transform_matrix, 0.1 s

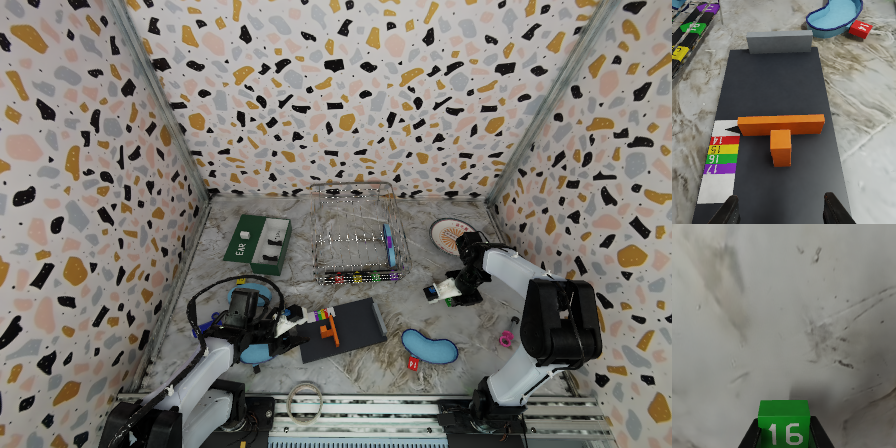R 290 -297 46, -2 6 -100, 98 21 0, 24. L 176 144 88, 22 -83 -52, -97 -26 0, 46. Camera -110 67 870, 64 -1 -77, 1 -100 2
right matrix: -0.209 0.978 -0.016 0.290 0.976 0.210 0.058 -0.297 0.060 -0.004 -0.998 0.046; gripper: 0.024
left matrix: 0.133 -0.967 0.218 0.176 -0.499 -0.256 -0.828 0.144 0.856 0.001 -0.517 0.088; gripper: 0.046

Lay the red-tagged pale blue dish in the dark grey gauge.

right matrix: -0.225 0.974 -0.022 0.289 0.971 0.226 0.076 -0.295 0.079 -0.004 -0.997 0.046; gripper: 0.013
left matrix: 0.135 -0.967 0.215 0.175 -0.497 -0.254 -0.830 0.144 0.857 0.005 -0.515 0.089; gripper: 0.047
